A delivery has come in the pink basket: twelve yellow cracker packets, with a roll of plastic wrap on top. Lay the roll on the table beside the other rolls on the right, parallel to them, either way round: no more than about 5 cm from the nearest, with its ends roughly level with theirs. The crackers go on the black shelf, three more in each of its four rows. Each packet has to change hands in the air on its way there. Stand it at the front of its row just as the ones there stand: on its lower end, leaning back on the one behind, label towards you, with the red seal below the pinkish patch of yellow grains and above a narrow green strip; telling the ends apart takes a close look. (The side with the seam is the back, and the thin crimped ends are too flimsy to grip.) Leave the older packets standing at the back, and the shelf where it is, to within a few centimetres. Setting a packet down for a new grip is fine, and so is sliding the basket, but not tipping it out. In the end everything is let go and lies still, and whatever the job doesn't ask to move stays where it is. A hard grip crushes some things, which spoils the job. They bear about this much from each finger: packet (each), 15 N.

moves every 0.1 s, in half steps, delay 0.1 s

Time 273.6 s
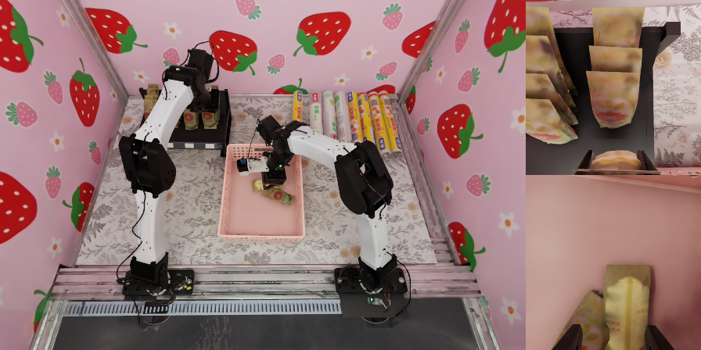C559 R503712371468595495490502599049 L453683427500589546600502496032

R484506514504498503500 L501506506
R482508515506498503500 L501508506496500499500
R480508515506498503500 L501508504
R480508515507498505500 L501510504
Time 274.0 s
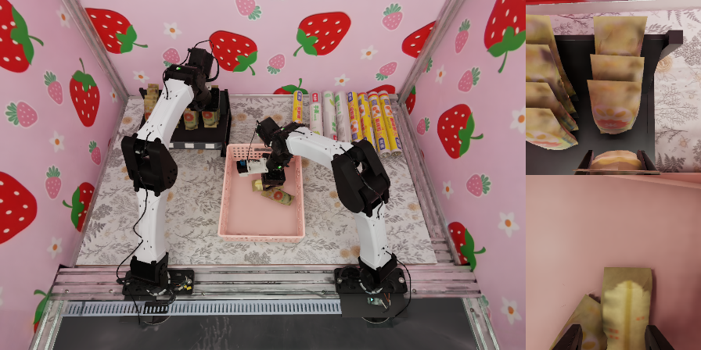C559 R503714372468595495489502599049 L453683429500589546600502497032

R482508515504498503500 L502510502
R483506512504498503500 L504508501
R483508510 L504512501
R481506511507500505500 L504512501
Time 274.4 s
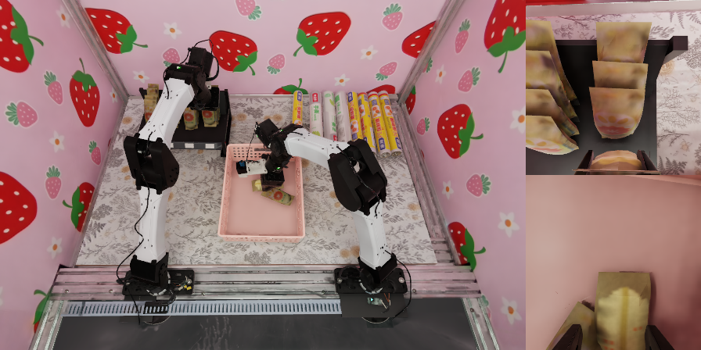C559 R502717372469595494489502599049 L453684430500589546600502497032

R479506509507500505500 L504516501
R479510507504500503500 L504516501
R480514503 L504516503
R482518500 L504516503
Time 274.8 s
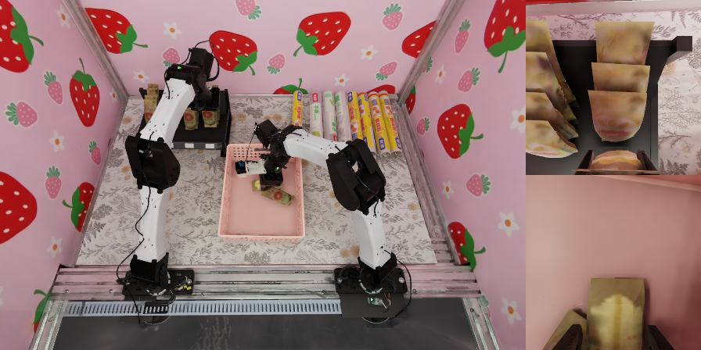C559 R501719373468594496489501599049 L453685430499589545600502497032

R482516500 L504516503
R482516500 L504514501
R484516500 L506516501
R486512500502500502495 L506516499
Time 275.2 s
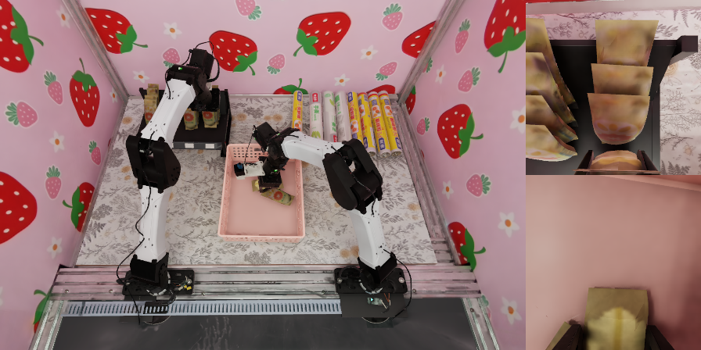C559 R500721373467594496488500599049 L452687431499589545600502498032

R488506502502502502495 L506508499
R488502502502502502495 L506502499
R490502499502502500495 L506500499
R490502499500502500495 L506500497
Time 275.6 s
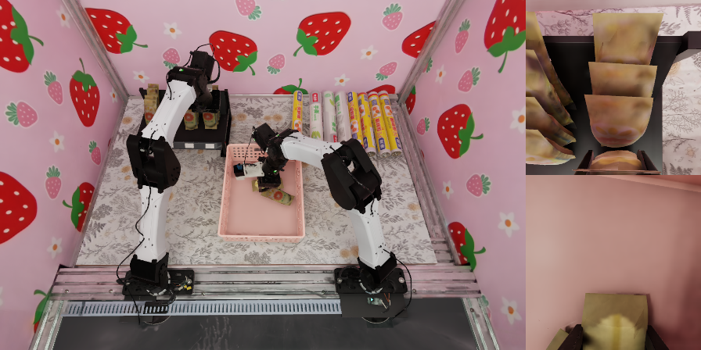C559 R499722374467594496488500599043 L452688431499590544600502498032

R490502499500502500495 L504498497
R492502499500502500495 L504498497
R494502501500500500495 L502494498
R496502501500500500495 L502490500
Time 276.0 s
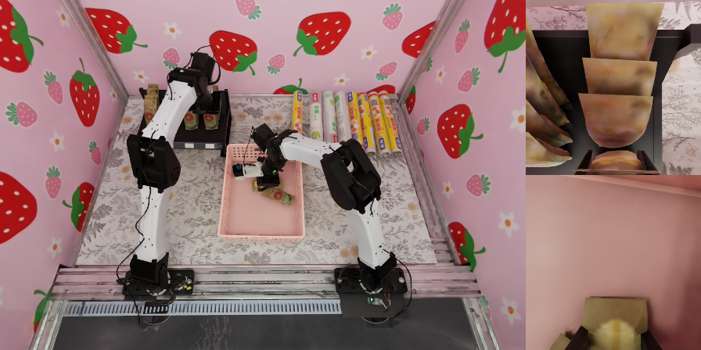C559 R498722373466594497489500599035 L453690431500590543600501497032

R500502500500500500495 L500490500
L500490500
L500490500
L500490500
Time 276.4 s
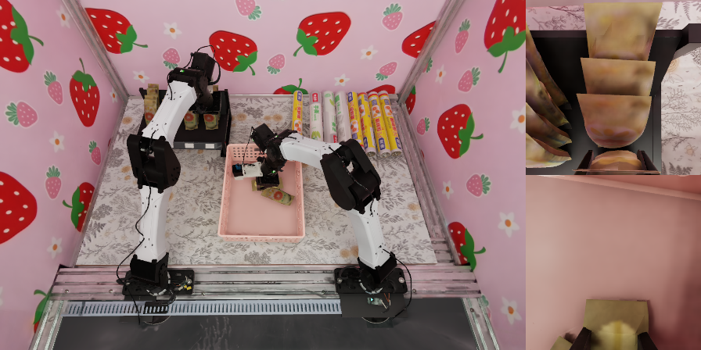C559 R498722374466594497489499599031 L453690431500590543600501497032

L500490500
L500490500502500500521
L500490500502500500521
L500492500502500500511
L500492500
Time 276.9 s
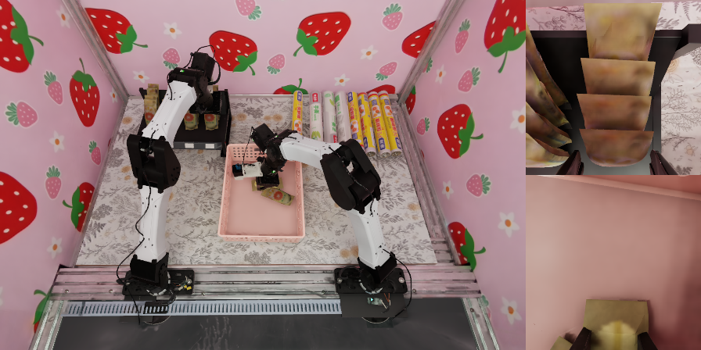C559 R498722374466594497489499599031 L453689431500590543600501497052

L500494500
hold
hold
hold
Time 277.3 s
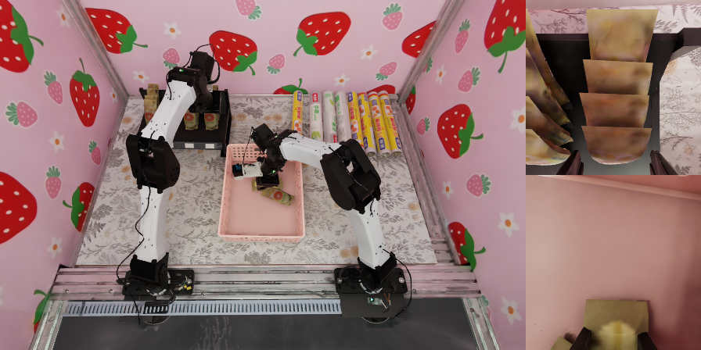C559 R498722374466594497489499599031 L453688431501590544600501497052

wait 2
R501484504 L499488494
R499466510 L500474488
R498436516498502498500 L500458482500500500512
R495408523496506501500 L501444474500500500512
R494406513486514502500 L499432464500502500507
R497422494474522499500 L500430454500502502500
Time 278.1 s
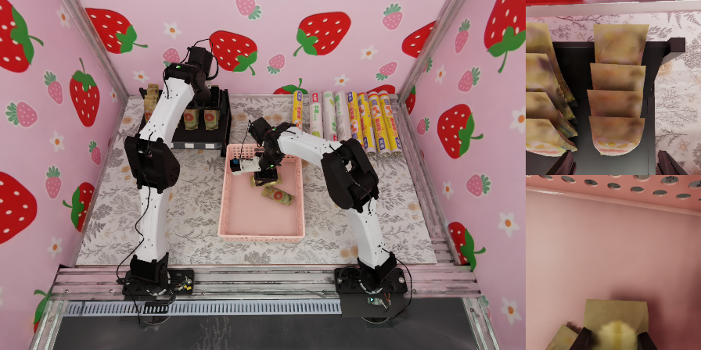C559 R496715376467594496489500599031 L453682430501589546600501497063

R501448474459530497500 L502438441507510505500
R503462465451536496500 L507448434515518508500
R501460464449540497500 L514468436523524509500
R497452464451540498500 L519470461534528510500
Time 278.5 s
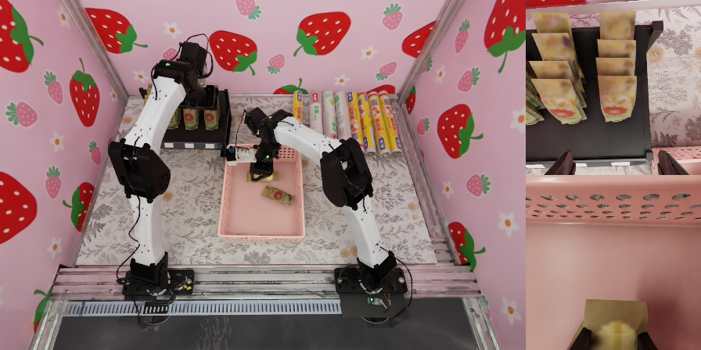C559 R494709374467593485501516599031 L452672419502588548600502492063

R496446466452542500500 L521478477540530509500
R494444467452542500500 L522484485542530511500
R492444469452542500500 L521484479542530511500
R490446469452540500500 L523476477542530511500
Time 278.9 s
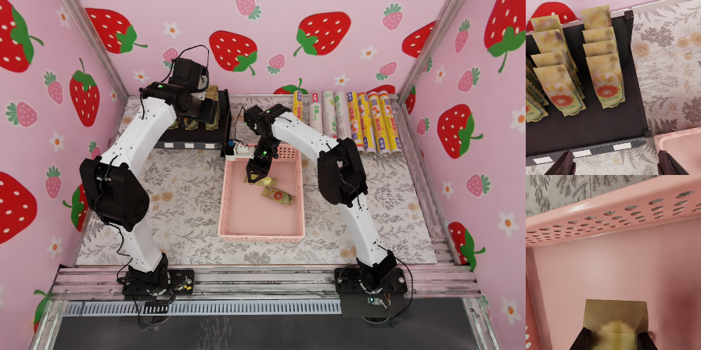C559 R492705369464589471519537591031 L453669409507580560597508478063

R490444469450540501500 L523470473543530508500
R490444469450540501500 L522470469541530509500
R490440471452542500500 L523474461541530509500
R488438471452542500500 L527476458540532509500
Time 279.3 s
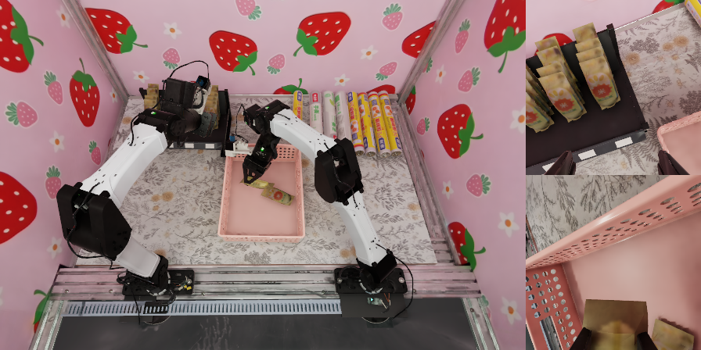C559 R490700364460582459535556576031 L455666401513568572593518467063

R487436476452542500500 L528478452540532509500
R483434478452540500500 L529478448538532509500
R481434482452540502500 L529478442538532509500
R481436482452540502500 L530478437537532507500
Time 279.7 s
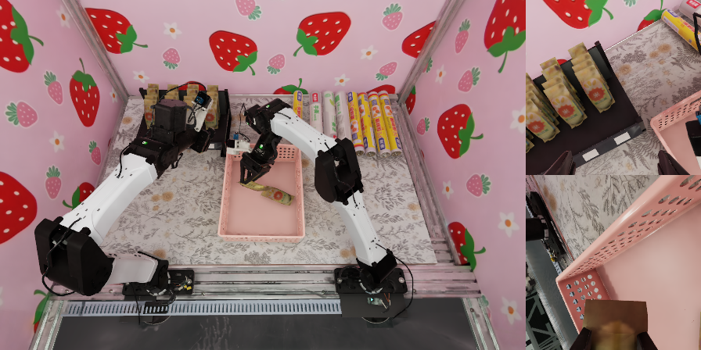C559 R488695360453572450548569554031 L456662390521555581586529458063

R482434484452542502500 L527480434537534507500
R484432484452542500500 L529482430536534509500
R482426488454540502500 L529484428534532510500
R481414492458540506500 L530486423534532510500
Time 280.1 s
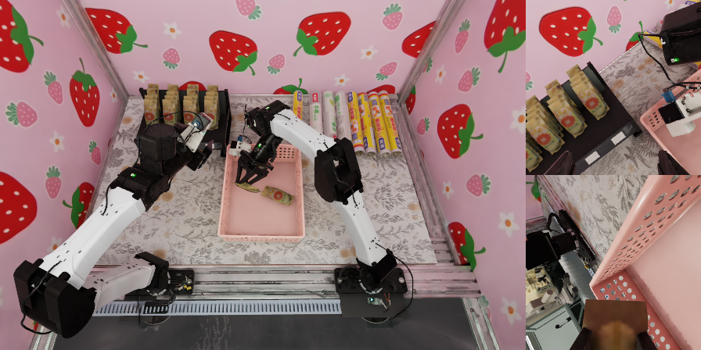C559 R484692356445560442560577522031 L459658376534538586576543451063

R486414498473532510500 L523494448523524507500
R486408500475530509500 L521498449521524507500
R482402504475532511500 L523498443521524509500
R486410504479528511500 L523508448517522508500
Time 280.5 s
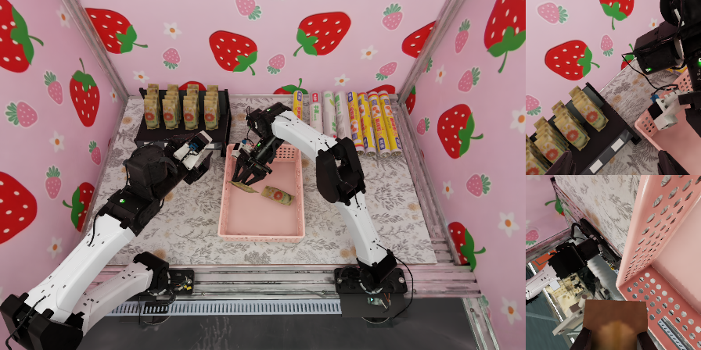C559 R482688355438552441563577501031 L460654367542528587570551450063

R484408504477528509500 L522502441519522508500
R481402507475530509500 L522504437519522510500
R485408506479526511500 L521514447513520510500
R481400507477528511500 L519516449512518513500
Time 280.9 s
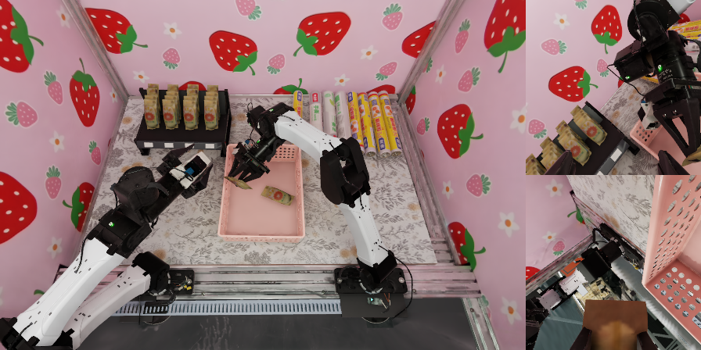C559 R479682355431545443564575481031 L463650355552516584563559450063

R477396511477528511500 L516516451511516511500
R481400511481524513500 L517528461506514513500
R481400511485520512500 L517530480504508512500
R481404511490516513500 L520528497502504512500
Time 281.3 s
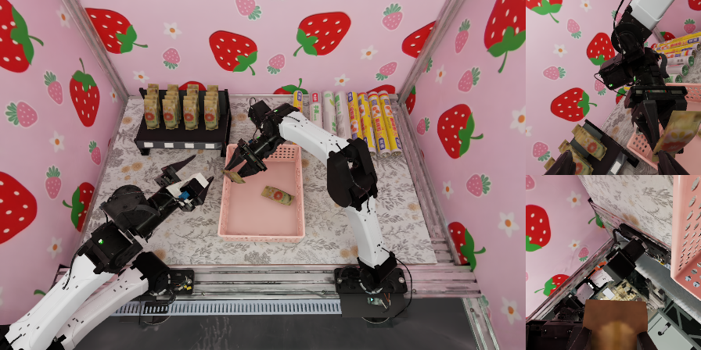C559 R476675357423537448561569461031 L465648345560508579556566451063

R483408508494512513500 L523530503501504510500
R486412504496510513500 L519522506501502508500
R492418501500508512500 L517516508
R494416501504506514500 L516514512500500502500
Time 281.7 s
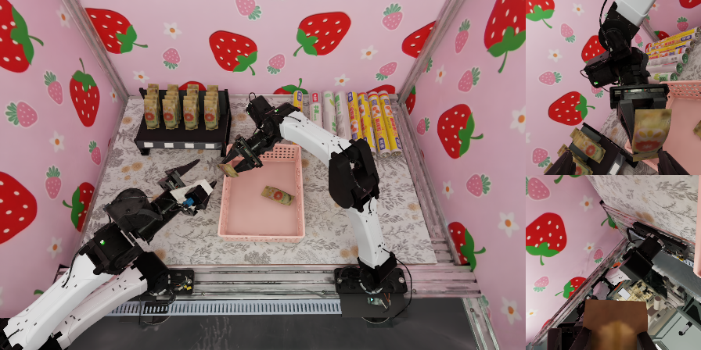C559 R473673358421534449559565452031 L467650344562509578552569450063

R496416499506504513500 L518514516
R496416499506504515500 L519516520498500502500
R496414499506504515500 L521518519
R496412501508504517500 L519516518
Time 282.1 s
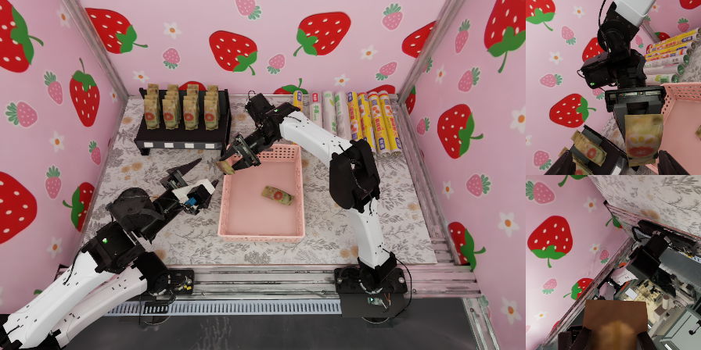C559 R472671359420533450558562448031 L468649345562509578552570451063

R500414498510502517500 L516516514
R502420498512500517500 L513516510
R503422496514500516500 L511516509
R503424496514500516500 L511518509
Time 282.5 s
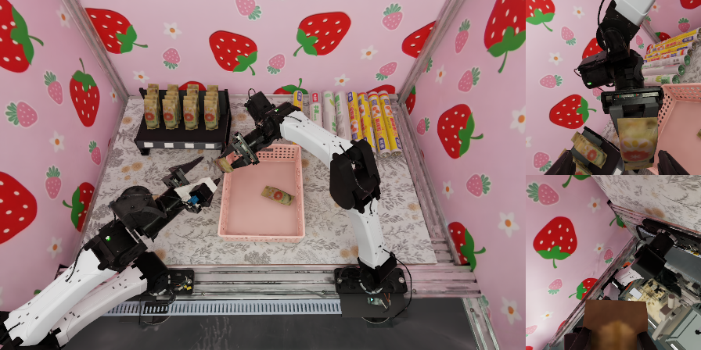C559 R471669360419532451557561445031 L469649346562508578552570451063

R503426494514500516500 L511518509
R503426494514498516500 L509516509
R503432494514498516500 L507508505
R504452497510498511500
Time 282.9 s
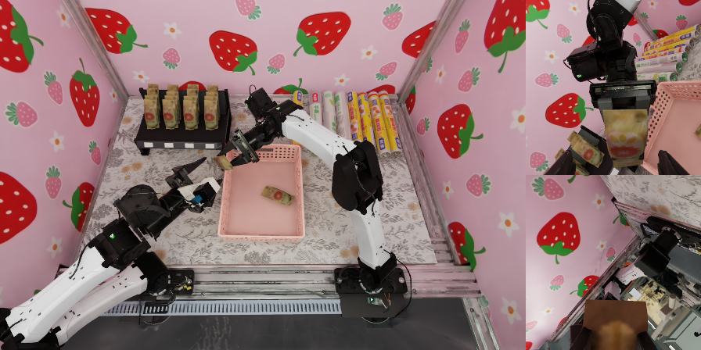C559 R471664359418531452555565447031 L470652347562510578551570450063

R502480498505500505500
hold
R500510502
R500512502
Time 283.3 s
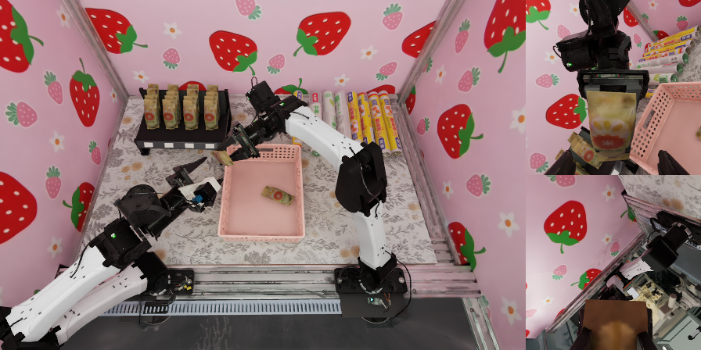C559 R471658359417529453552570450031 L470651347562510578551570450063

R502512500
R502512500
R500508500
hold
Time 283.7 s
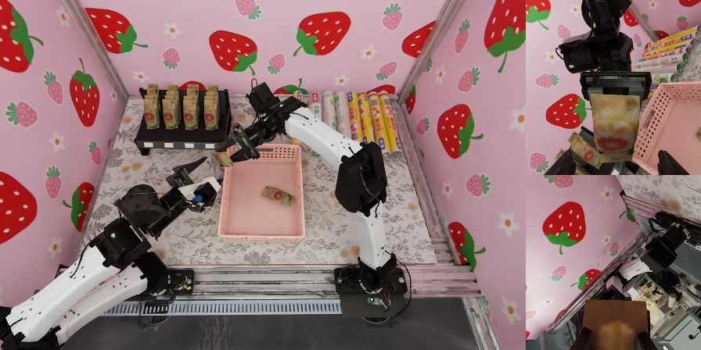C559 R472660359417529453553568449031 L470651347562510578551570450063

hold
hold
L508506515502502498500
L516508530504504497500
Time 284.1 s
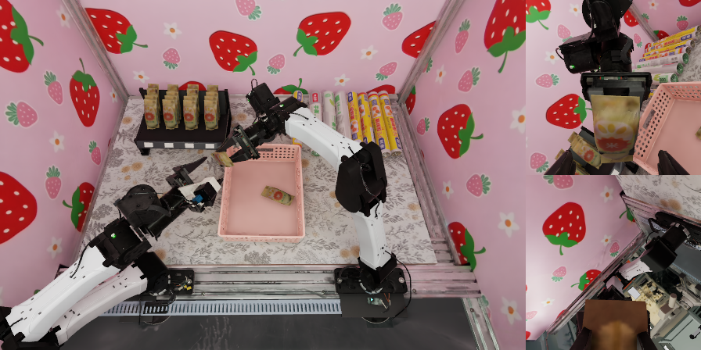C559 R471660359417529453552568449031 L470651347562510578552570450063

L516508530
L520496526505504495500
L520482517507506493500
L520478517509506493500
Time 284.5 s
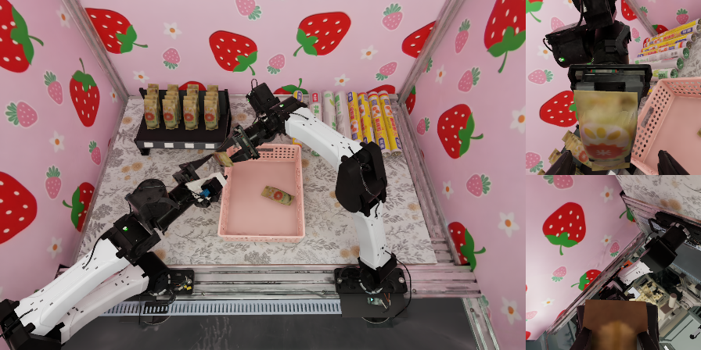C559 R471660359417529453552568449031 L473655352561512578551570449063

L519482518507504495500
L511480511507504495500
L509480509505502495495
L507480509505502495495
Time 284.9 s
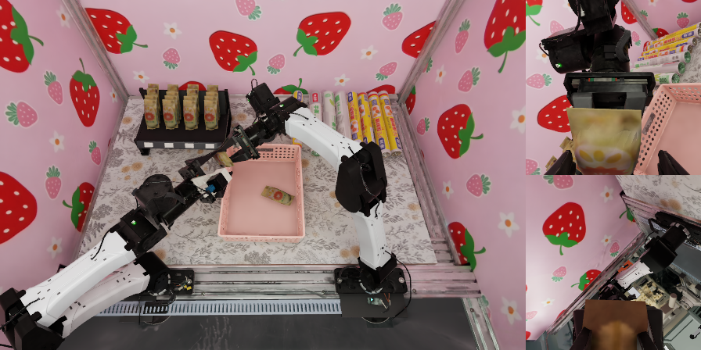C559 R471660359417529453552568449031 L475655355562511577551569449063

L510482513506502497495
L512482515506502497495
L507478509505502495495
L505472505507502495495
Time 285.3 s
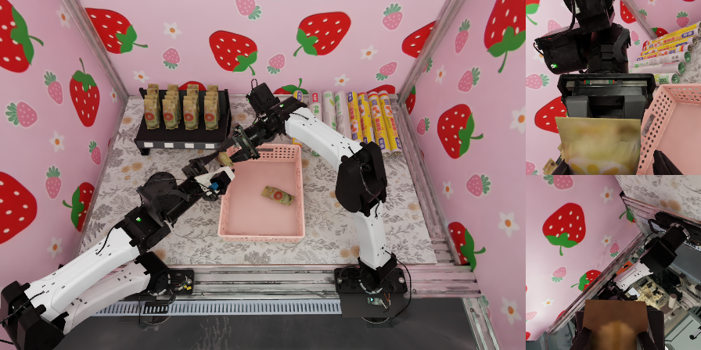C559 R471660359417529453553568449031 L477657357562512577551569449055

L500470502507502495495
L500474500506502497495
L502476500506502497495
L502478498506502497495
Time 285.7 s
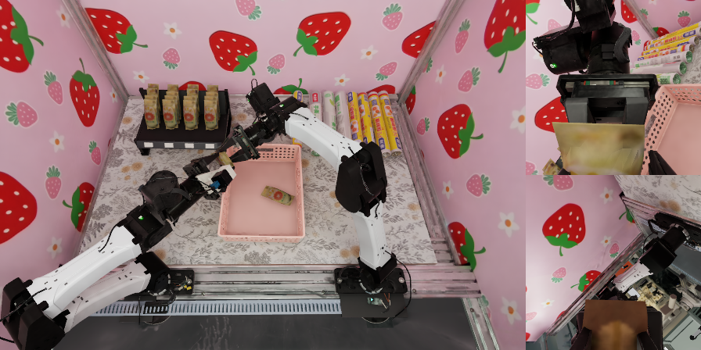C559 R471660359417529453553568449031 L477657358562511578551569449049

L502478498504504497495
L502480498504504497495
L504486497504504499495
L500496498502500500495
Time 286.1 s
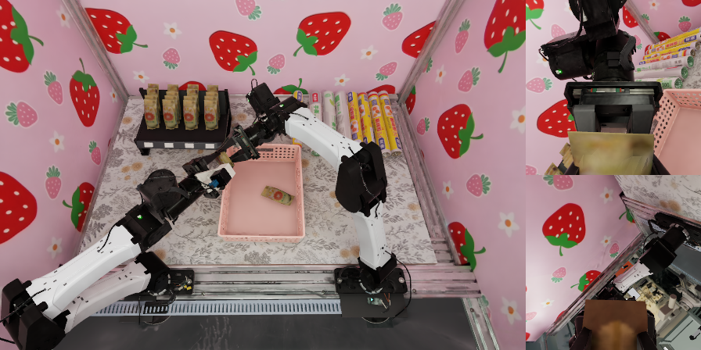C559 R471660359417529453553568449031 L478654357564509577551569449042

L498500500500498502495
L498500500500498500495
L496500501500498502495
L498502500500498502495
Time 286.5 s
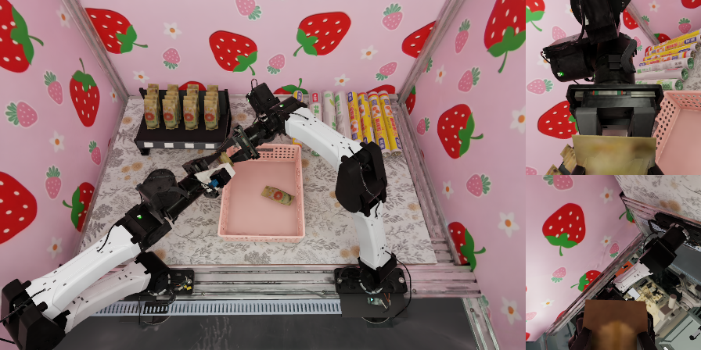C559 R471660359417529453553568449031 L478654357564508577552569450035

hold
hold
hold
hold
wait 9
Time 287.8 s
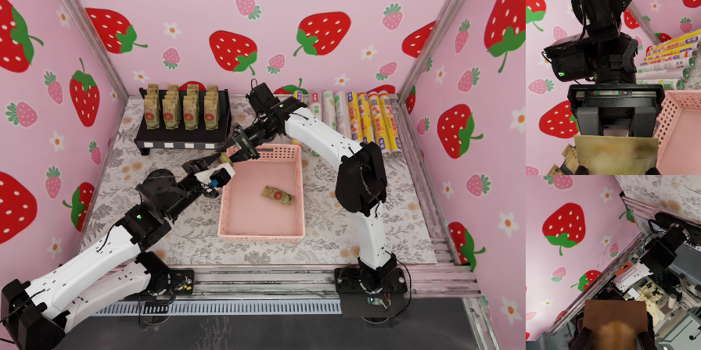C559 R471660359417529453553568450031 L478654357563508577552570450032

hold
R500500500500500500530
R500500500500500500530
R502500500500500500516
R502502500 L500494502
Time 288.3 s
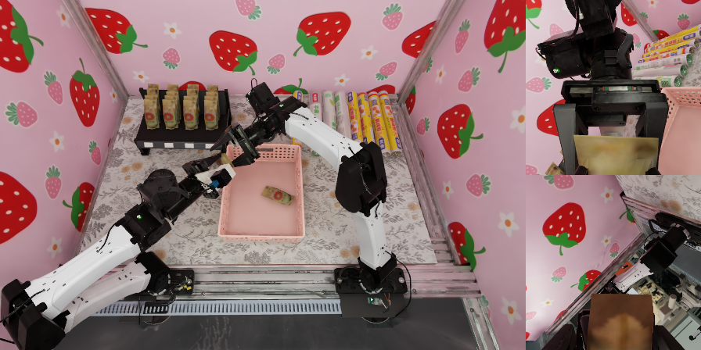C559 R471660359417529453552569450060 L478655357563511577550570449032

L500492502
L500492502
R517500510 L488496498
R533498522 L475498493499498494500
R557506531508496497500 L457504498497494492500
R574522539513496492500 L448522503489492493500
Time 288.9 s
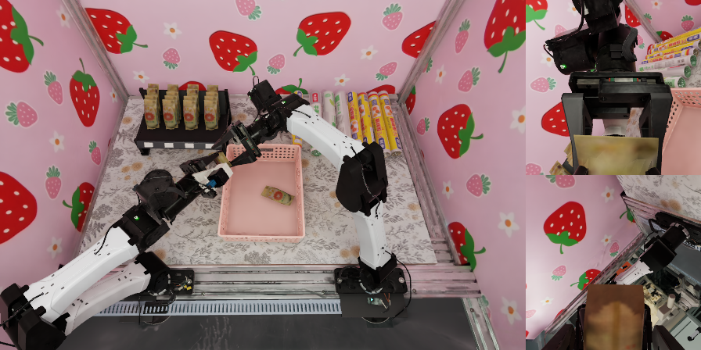C559 R474657360416530454552571452060 L475652357562507578553570452032

R558546527505494489500 L464538505486496498500
R550576510510490481500 L464550519477494495500
R542590500519488475500 L458550532473490492500
R538590497531484472495 L444554550468484488500
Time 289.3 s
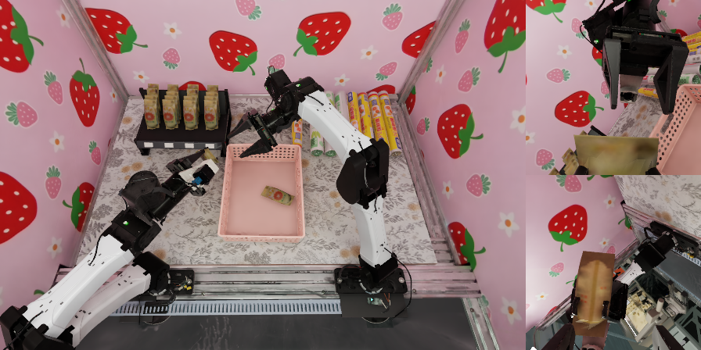C559 R483656365417535457552575460060 L467651359557505582559567455032

R538586501536482471495 L443554554466482484500
R531574504529486476495 L467544537474492487500
R529570506529484476500 L466532535476492485500
R529572508531482476500 L461524540478490483500
